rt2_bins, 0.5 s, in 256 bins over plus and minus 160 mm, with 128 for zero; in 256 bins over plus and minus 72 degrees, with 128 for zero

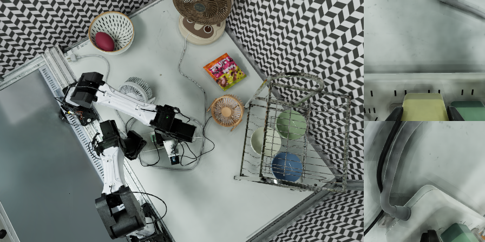R 146 3 43, 48 -6 -87, 80 45 41, 0. L 245 -55 82, -8 -17 -98, -94 34 1, 39. Camera 214 -183 1089, 11 17 -98, 84 -54 0

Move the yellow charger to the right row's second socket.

0 128 128 128 128 128 128 255 128 129 122 128 128 128 177
